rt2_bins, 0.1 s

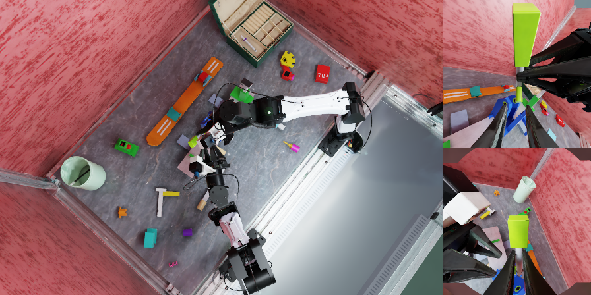R 364 94 264, 51 65 -56, 85 -28 45, 9. L 335 98 209, 79 -62 6, -55 -65 53, 26. Camera 149 255 1323, 13 -16 -98, -77 -64 0

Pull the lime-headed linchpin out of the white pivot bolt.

0 128 128 128 128 128 128 255 130 127 128 128 128 128 180
